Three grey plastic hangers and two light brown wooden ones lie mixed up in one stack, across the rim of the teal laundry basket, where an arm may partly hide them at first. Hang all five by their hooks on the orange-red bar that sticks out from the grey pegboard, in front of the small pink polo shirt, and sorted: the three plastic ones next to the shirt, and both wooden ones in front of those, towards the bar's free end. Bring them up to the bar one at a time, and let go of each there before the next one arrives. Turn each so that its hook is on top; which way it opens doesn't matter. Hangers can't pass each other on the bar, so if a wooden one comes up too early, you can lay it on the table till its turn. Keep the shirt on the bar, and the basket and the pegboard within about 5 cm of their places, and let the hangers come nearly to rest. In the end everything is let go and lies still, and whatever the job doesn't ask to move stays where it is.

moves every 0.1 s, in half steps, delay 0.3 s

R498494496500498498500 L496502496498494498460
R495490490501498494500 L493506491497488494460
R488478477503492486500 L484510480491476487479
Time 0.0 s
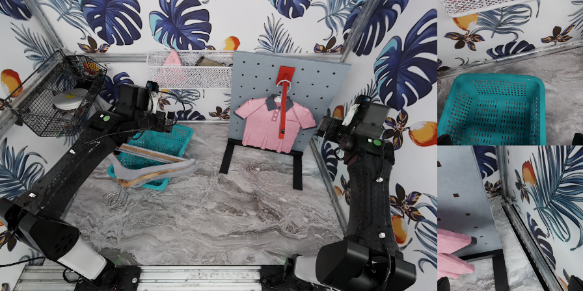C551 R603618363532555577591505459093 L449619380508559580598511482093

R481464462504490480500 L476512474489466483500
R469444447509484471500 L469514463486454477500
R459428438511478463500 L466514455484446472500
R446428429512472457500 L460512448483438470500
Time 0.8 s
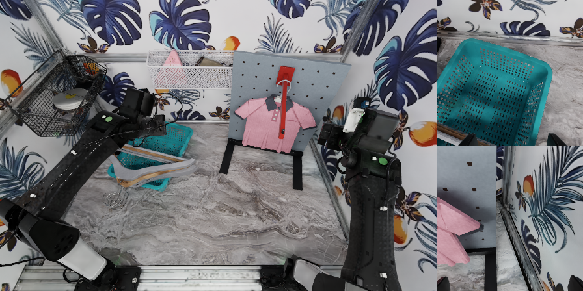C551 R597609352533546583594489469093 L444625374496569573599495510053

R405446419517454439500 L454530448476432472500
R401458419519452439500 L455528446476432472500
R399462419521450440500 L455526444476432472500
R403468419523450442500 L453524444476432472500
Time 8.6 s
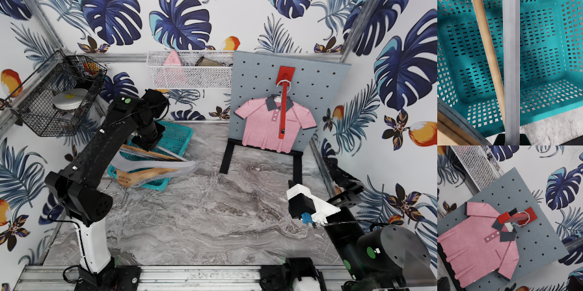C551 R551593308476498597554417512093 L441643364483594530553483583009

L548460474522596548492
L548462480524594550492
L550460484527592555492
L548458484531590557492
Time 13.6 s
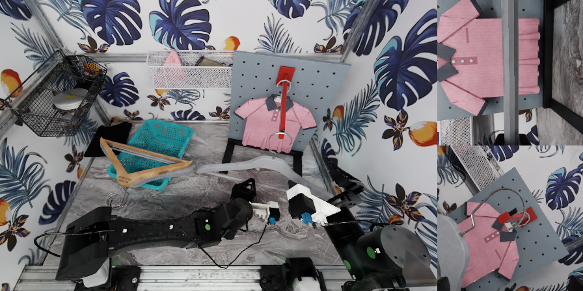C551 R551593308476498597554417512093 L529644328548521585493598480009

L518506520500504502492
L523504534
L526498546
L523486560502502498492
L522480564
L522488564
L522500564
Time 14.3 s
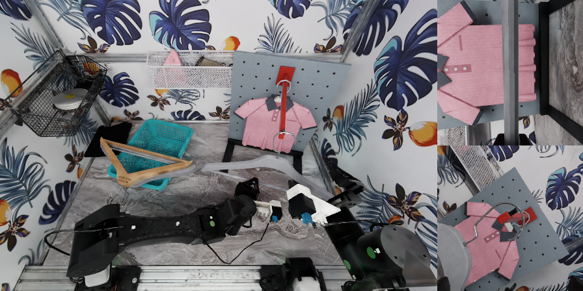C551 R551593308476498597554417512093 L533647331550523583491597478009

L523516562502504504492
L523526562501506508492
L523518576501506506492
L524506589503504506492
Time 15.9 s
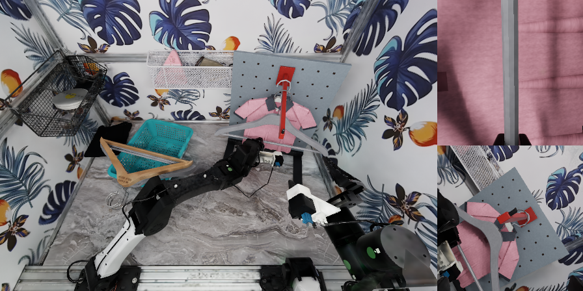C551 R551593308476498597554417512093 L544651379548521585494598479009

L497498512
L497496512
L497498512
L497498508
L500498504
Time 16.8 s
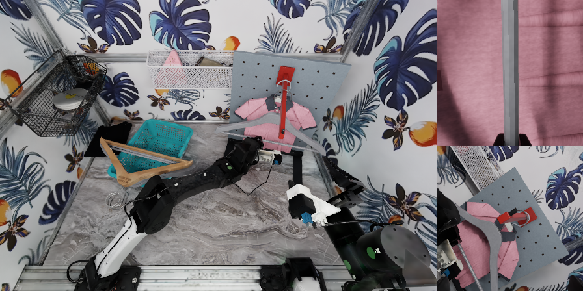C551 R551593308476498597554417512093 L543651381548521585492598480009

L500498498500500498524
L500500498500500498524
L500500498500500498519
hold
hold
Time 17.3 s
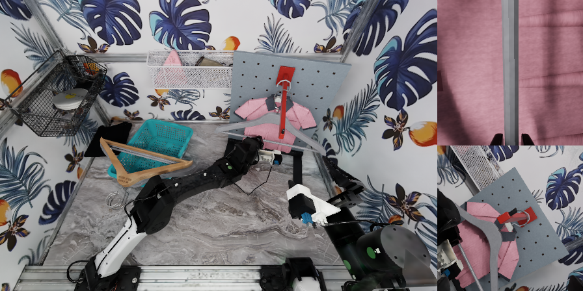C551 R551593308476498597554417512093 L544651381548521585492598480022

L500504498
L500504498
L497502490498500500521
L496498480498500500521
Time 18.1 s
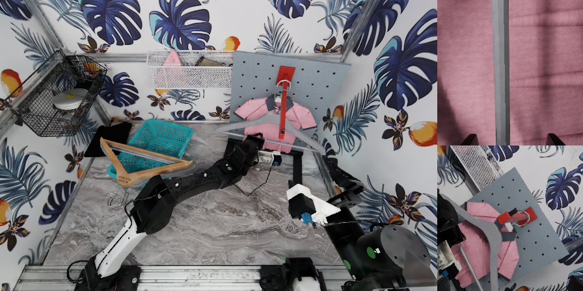C551 R551593308476498597554417512093 L543654380548522585492598479052

L470432429501494488500
L457430424498486482500
L425432439489468467500
L403434459482452454500
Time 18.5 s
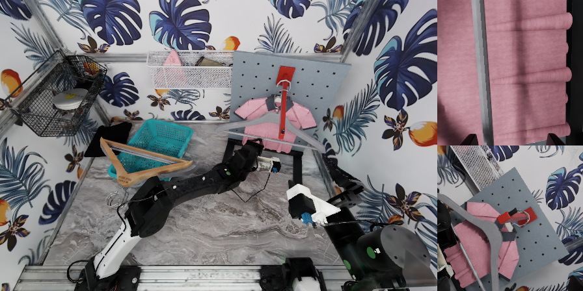C551 R551593308476498597554417512093 L542655375548524584489597478053

L373442479473434437500
L353456485468424427500
L339470486465420421500
L335478485463418416500
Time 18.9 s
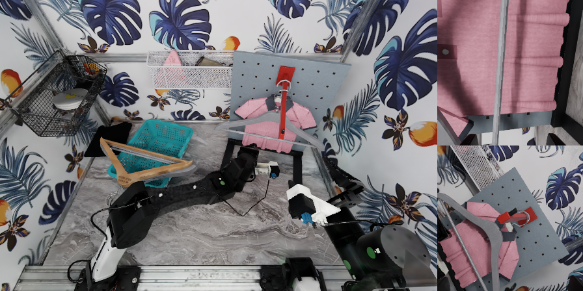C551 R551593308476498597554417512093 L534648364541524588505596471053

L335484485466418413500
L330490487466416413500
L327498484465414415500
L327502479465414417500
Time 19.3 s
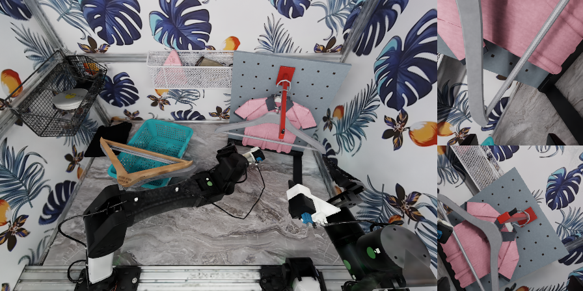C551 R551593308476498597554417512093 L514643361519529594551579466053

L328502471467412419500
L326492464471408421500
L325484458473406425500
L324484452472404427500
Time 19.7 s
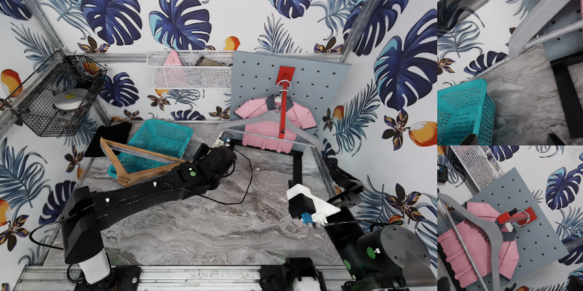C551 R551593308476498597554417512093 L492642361497542591589542483053

L324488446470404433500
L325494440467402437500
L333496437463404438500
L341498434461406440500
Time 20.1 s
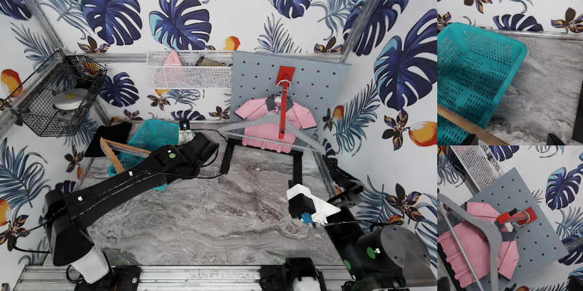C551 R551593308476498597554417512093 L470639359479558579597503524053

L361498437461414442500
L381498439461424446500
L411496442466440453500
L431498446468452459500
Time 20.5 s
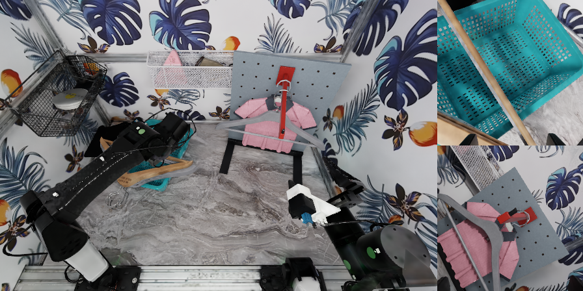C551 R551593308476498597554417512093 L446637357470577556570478568053

L454504448471468469500
L466506455474478478500
L481510460479488488500
L487508465482494496500
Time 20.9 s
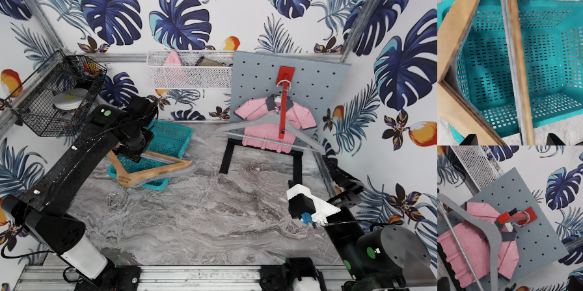C551 R551593308476498597554417512093 L431635355477589539537471588053

L491506467484498503500
L489506471486498505500
L486506473487500507500
L486508473487500507500
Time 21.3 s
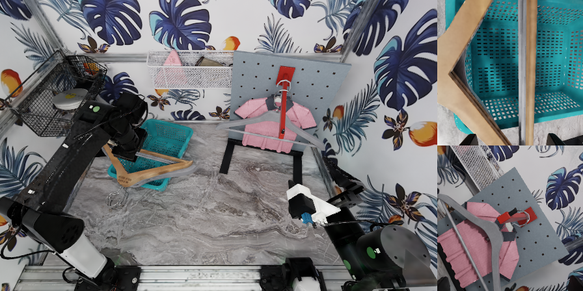C551 R551593308476498597554417512093 L430635354484593534527471592053

L486506477487500507500
L488506481490500505500
L491504487494500503500
L494500495
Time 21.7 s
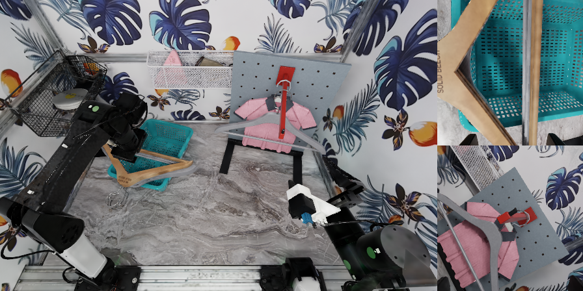C551 R551593308476498597554417512093 L429635352484593532527473592053

L496500500
hold
hold
hold
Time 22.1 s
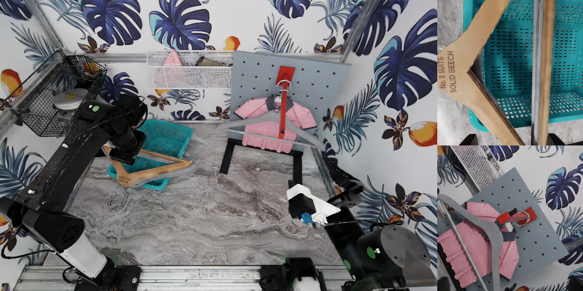C551 R551593308476498597554417512093 L429636350482594528527477593053

hold
hold
hold
hold
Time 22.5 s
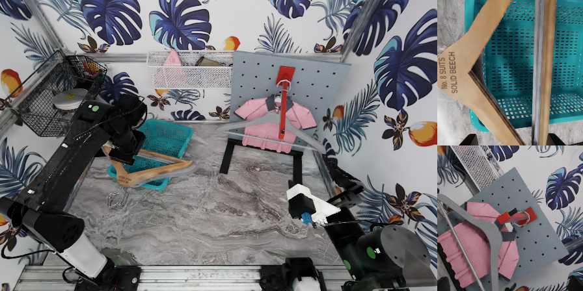C551 R551593308476498597554417512093 L428636350482594528527478594053

hold
hold
hold
hold
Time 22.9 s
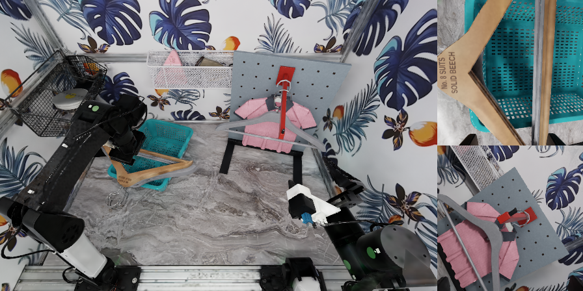C551 R551593308476498597554417512093 L428636350482594528527478594053

hold
hold
hold
hold
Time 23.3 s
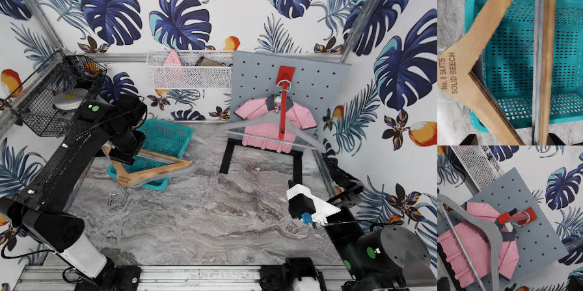C551 R551593308476498597554417512093 L428636350482594528527478594053

hold
hold
hold
hold
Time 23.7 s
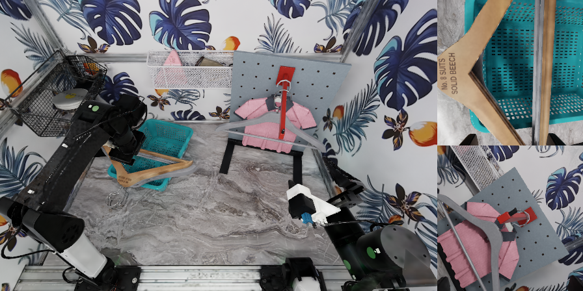C551 R551593308476498597554417512093 L428636350482594528527478594053

hold
hold
hold
hold
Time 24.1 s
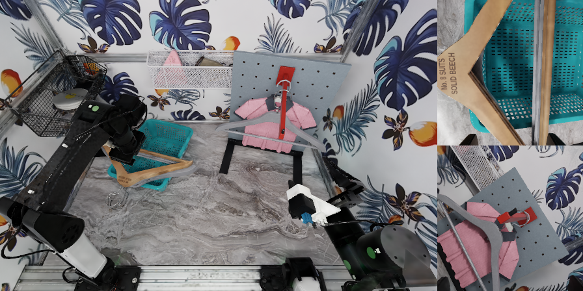C551 R551593308476498597554417512093 L428636350482594528527478593053

hold
hold
hold
hold
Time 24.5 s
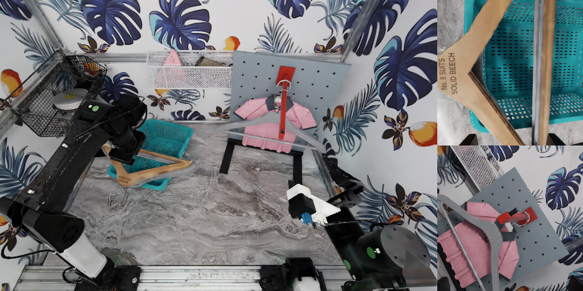C551 R551593308476498597554417512093 L428636350482594528527478594053

hold
hold
hold
hold
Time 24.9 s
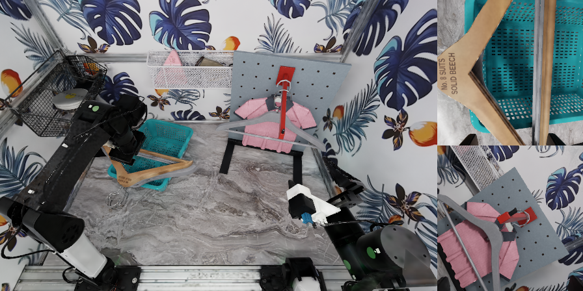C551 R551593308476498597554417512093 L428636350482594528527478594053

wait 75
L505510512
L508520525
L515542552498500502500
L522564572494502503500
L528580589492502503500
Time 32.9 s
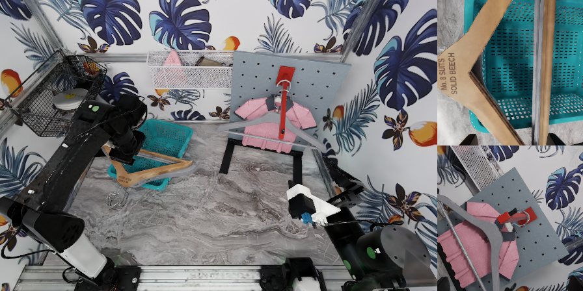C551 R551593308476498597554417512093 L428636350482594528527477593053

L530576595
L523562576
L519552560
L512550541502502500500
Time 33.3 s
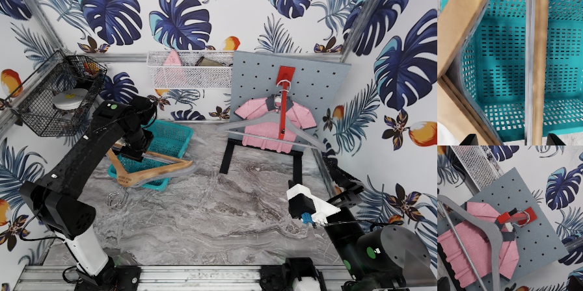C551 R551593308476498597554417512093 L431643357481595525528481594053

L509560531
L506566523
L506564519
L504544518
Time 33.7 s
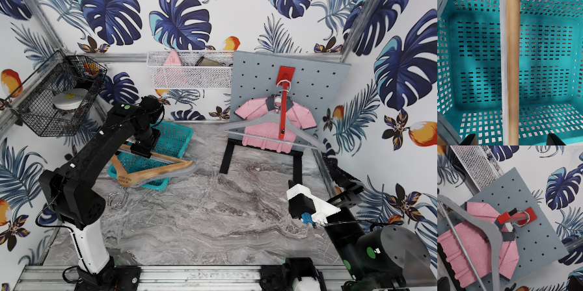C551 R551593308476498597554417512093 L434652367481595527528479594053

L505530516
L503520512
L501520508
L499520506
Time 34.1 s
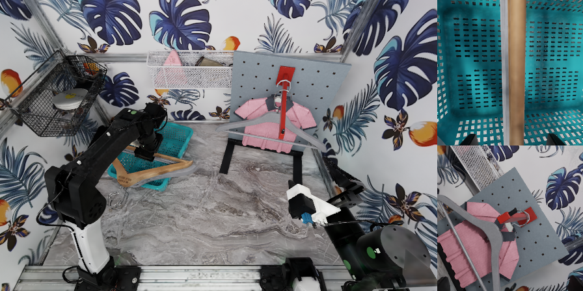C551 R551593308476498597554417512093 L434658368481595526528480594053

L500520504
L500514502
L500504500
hold
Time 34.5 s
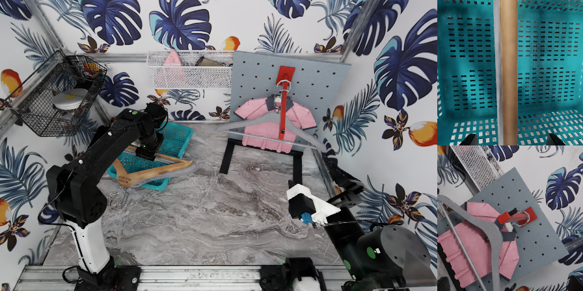C551 R551593308476498597554417512093 L434659369481595526528479594053

hold
hold
L500498500500500500460
L500498500500500500460
L500498500500500500465
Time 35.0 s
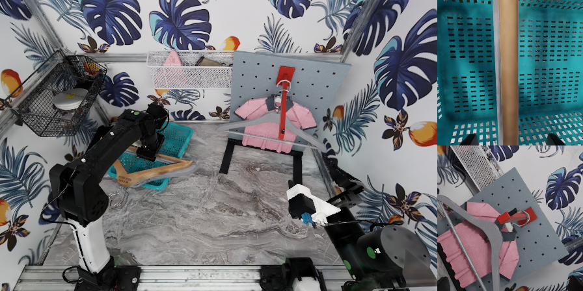C551 R551593308476498597554417512093 L434661369481595525529481594053

L500498502500500500486
L500498502502500498491
L502498502502500498491
L500498502502500498491
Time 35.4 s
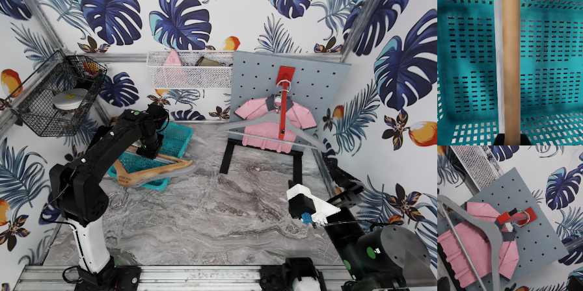C551 R551593308476498597554417512093 L434661369480595525529482594010

L496480482490500503491
L489462463479500506491
L505434466486516505491
L521418468494530503491
L547436428491556505491
L566456389487578509491
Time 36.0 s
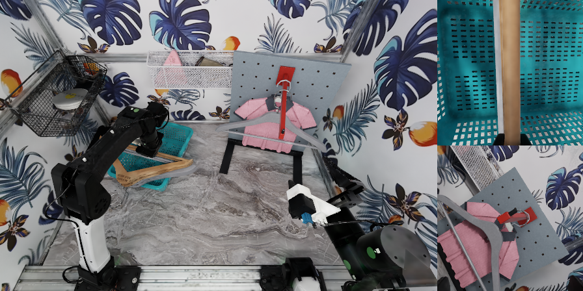C551 R551593308476498597554417512093 L434658369480595523529483594010

L577476354483596511491
L576474350487604509491
L566480367493604507491
L563490381497606506491
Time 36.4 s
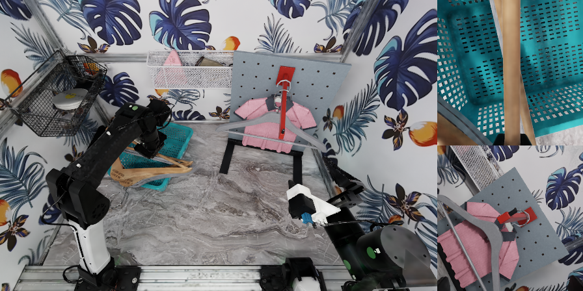C551 R551593308476498597554417512093 L441651360482596522553490584010

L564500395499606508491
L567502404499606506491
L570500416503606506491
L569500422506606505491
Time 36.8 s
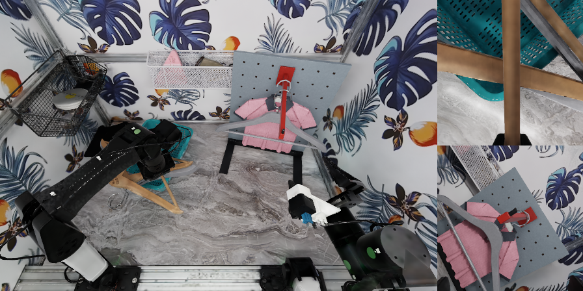C551 R551593308476498597554417512093 L451651337489597523589499546010

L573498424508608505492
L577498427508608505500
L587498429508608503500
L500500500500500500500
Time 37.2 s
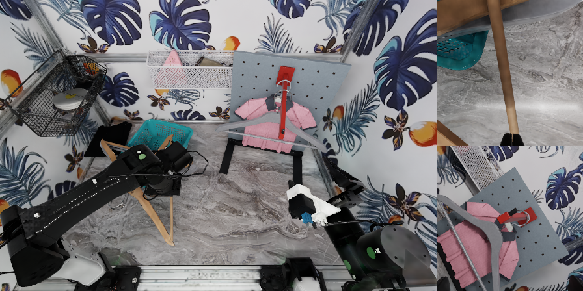C551 R551593308476498597554417512093 L460653324495597525600505500000

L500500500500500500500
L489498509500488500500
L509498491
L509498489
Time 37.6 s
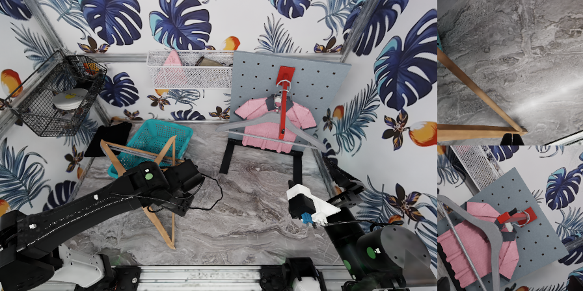C551 R551593308476498597554417512093 L469654315503596527590509458000

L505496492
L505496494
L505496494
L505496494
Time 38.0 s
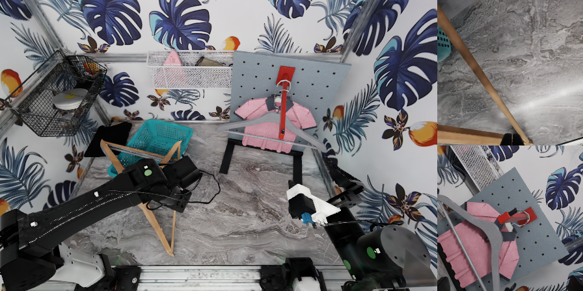C551 R551593308476498597554417512093 L468654316501596527592510461000

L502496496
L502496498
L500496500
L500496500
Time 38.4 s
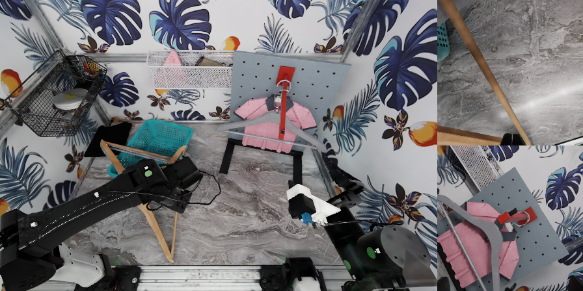C551 R551593308476498597554417512093 L468654316502596527591510460000

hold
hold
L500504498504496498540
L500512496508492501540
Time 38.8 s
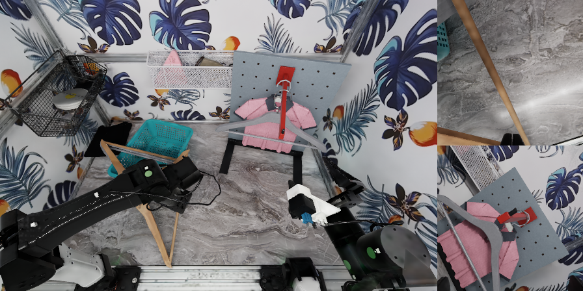C551 R551593308476498597554417512093 L468654315502596527591510460000

L499528492516486503539
L493540491522480504515
L491550493530472505508
L492550497538466503500
L494550501542462504500
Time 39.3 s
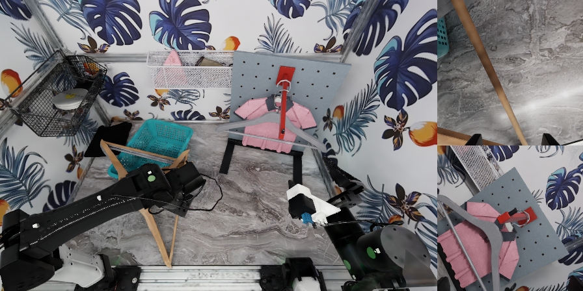C551 R551593308476498597554417512093 L469657314499595530592513463049

L494550503542460504500
L491544507538464503500
L489546507534466505500
L487534507528474502500
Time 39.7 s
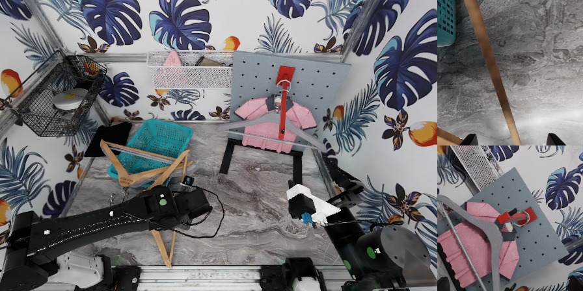C551 R551593308476498597554417512093 L468664310491591541594521473053

L489526507522478502500
L487516509516486503500
L489512507510490503500
L488510505508494505500
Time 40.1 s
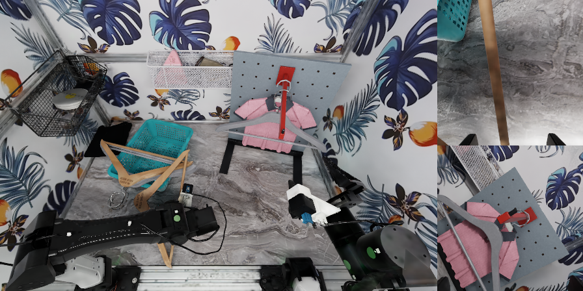C551 R551593308476498597554417512093 L468671309483583553596525492053

L488512503505498507500
L488512503503498506500
L486512503503500508500
L488510503501500506500
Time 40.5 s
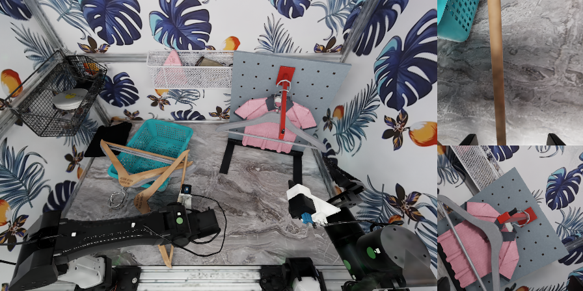C551 R551593308476498597554417512093 L469671310482581556597524498053

L492506501
L498502502
hold
hold
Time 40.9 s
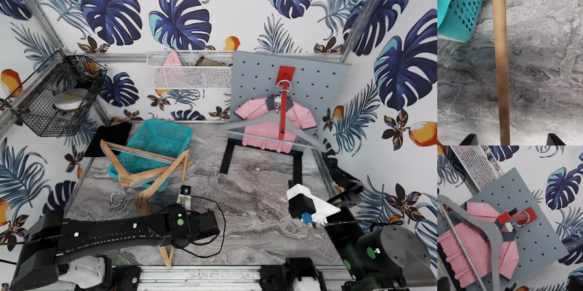C551 R551593308476498597554417512093 L467672310480580557597526498053

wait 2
L495510508
L491520513
L486530519500500498500
L484530527
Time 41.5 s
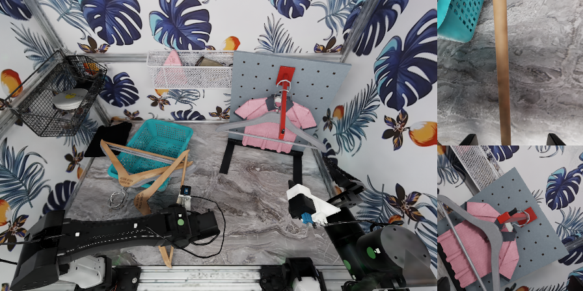C551 R551593308476498597554417512093 L467673310479580557596526498053

L490524525501500494500
L498516524503502492500
L505504514503504492500
L507496509503504492500
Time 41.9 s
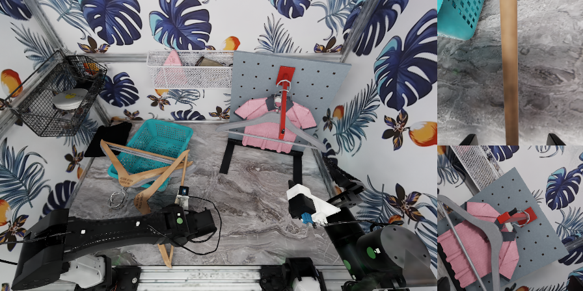C551 R551593308476498597554417512093 L464678313477580556596528499053

L507490507503502492500
L504490504501502494500
L502490504
L500490502
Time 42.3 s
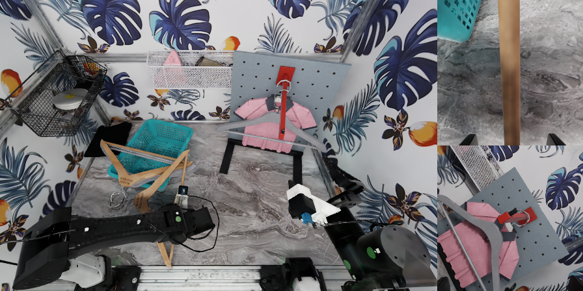C551 R551593308476498597554417512093 L463681314478580557596527499053

L500492502
L500496500
hold
hold
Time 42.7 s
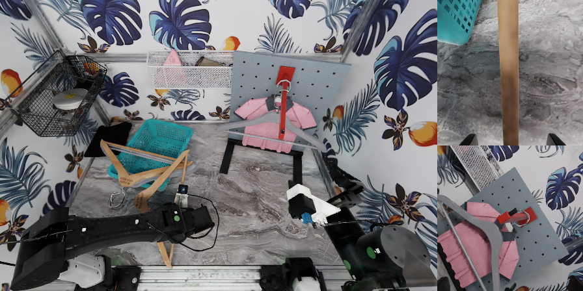C551 R551593308476498597554417512093 L464680315480580557597525499053

hold
hold
L502502498500500500460
L502502498500500500460
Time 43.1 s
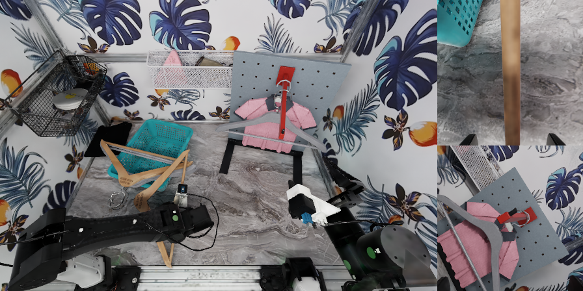C551 R551593308476498597554417512093 L464679315481579558597525498053

L500502498500500500465
L500502498500500500486
L500500498500500500491
L500500498500500500491
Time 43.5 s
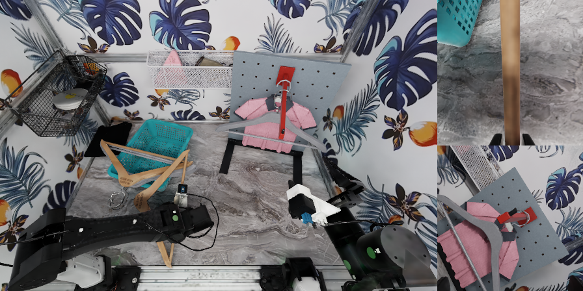C551 R551593308476498597554417512093 L464679315481580557597525498012

L500500498500500500491
L500482498494498499491
L502462498490496499491
L504436498484496501491
L502418500482496500491
L496422500484496503491
L486438495485498507491
